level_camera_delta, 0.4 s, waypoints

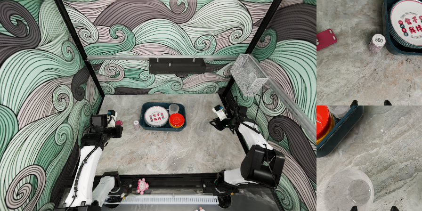R 369 733 475, -42 72 55, 84 8 53, 34. L -231 670 385, 19 74 64, 98 -18 -8, 29. Camera 884, 0 76 65, 100 0 0

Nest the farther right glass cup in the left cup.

R498509488500495505501 L500500500500500500501
